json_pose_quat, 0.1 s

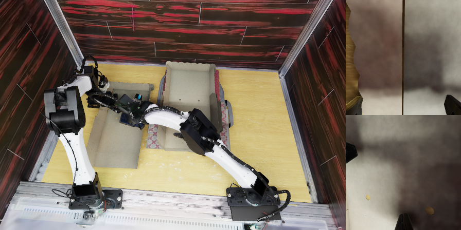R 360 213 16, 38 40 -83, -8 -88 -47, 0. L 447 326 20, 19 -14 -97, -6 -99 13, 89. Camera -173 2 889, 54 0 -84, -2 -100 -1
{"right": {"position": [0.360, 0.213, 0.016], "rotation": [0.228, -0.953, 0.086, -0.180], "gripper": 0.000}, "left": {"position": [0.447, 0.326, 0.020], "rotation": [0.067, 0.993, -0.022, 0.096], "gripper": 0.089}}

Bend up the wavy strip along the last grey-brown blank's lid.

{"right": {"position": [0.357, 0.212, 0.008], "rotation": [0.222, -0.956, 0.081, -0.174]}, "left": {"position": [0.444, 0.308, 0.038], "rotation": [0.087, 0.991, -0.028, 0.093]}}
